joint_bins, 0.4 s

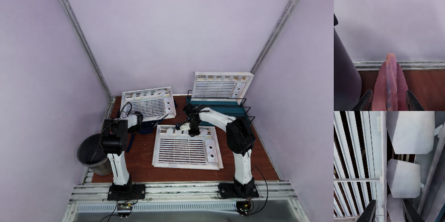R joints 33 119 92 -61 0 -55, 342 -91 51, 2 2 -100, 100 -6 2, 35. L joints -5 114 69 -52 -69 -98, 337 432 99, 4 93 -35, 100 -4 0, 41. Camera -116 77 861, 63 0 -78, -1 -100 -1

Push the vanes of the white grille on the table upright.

127 130 125 132 128 127 106 127 128 131 120 127 123 123
